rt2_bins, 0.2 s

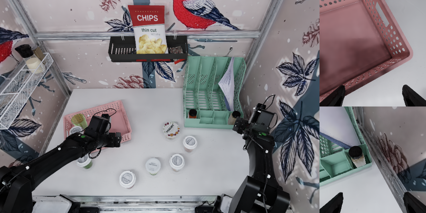R 331 -471 187, 66 -34 -67, -45 -89 0, 84. L 317 181 111, 55 -13 -82, -10 -99 9, 84. Camera -124 -59 875, 64 0 -76, 0 -100 -1

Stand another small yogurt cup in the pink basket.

0 128 128 128 128 128 128 1 133 84 126 124 107 98 0
